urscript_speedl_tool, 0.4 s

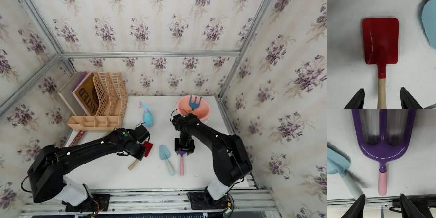R 110 718 278, -1 97 -25, 100 0 -7, 50. L -139 720 279, 8 99 15, 89 0 -46, 50. Camera 795, 0 76 65, 100 0 0

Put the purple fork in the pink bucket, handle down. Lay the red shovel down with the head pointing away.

speedl(in_tool([0.027, 0.001, 0.084, 0.02, -0.02, -0.01]), a=5) # right
rq_move(112) # right
speedl(in_tool([-0.034, 0.004, 0.071, -0.01, -0.35, 0.00]), a=5) # left
rq_move(112) # left
